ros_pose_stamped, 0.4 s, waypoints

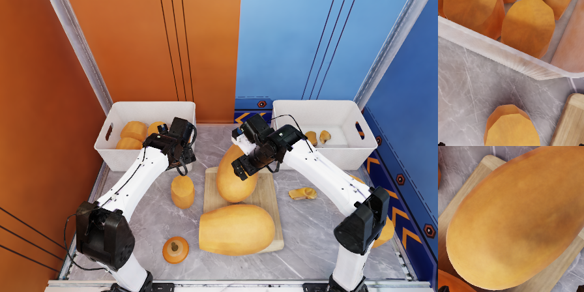R 347 -36 214, 35 23 -91, 60 -80 2, 93. L 384 224 196, 50 19 -84, 40 -92 3, 93. Camera -129 57 873, 65 1 -76, 0 -100 -1
right_pose: {position: {x: 0.3472, y: -0.0357, z: 0.2139}, orientation: {x: -0.926, y: -0.309, z: -0.207, w: 0.056}}
right_gripper: {position: 0.0932}
left_pose: {position: {x: 0.3841, y: 0.2240, z: 0.1958}, orientation: {x: -0.940, y: -0.199, z: -0.275, w: 0.042}}
left_gripper: {position: 0.0928}

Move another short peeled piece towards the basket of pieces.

right_pose: {position: {x: 0.3432, y: -0.2042, z: 0.1998}, orientation: {x: -0.940, y: -0.304, z: -0.149, w: 0.037}}
left_pose: {position: {x: 0.3104, y: 0.2064, z: 0.1156}, orientation: {x: -0.898, y: -0.283, z: -0.319, w: 0.109}}
left_gripper: {position: 0.0932}
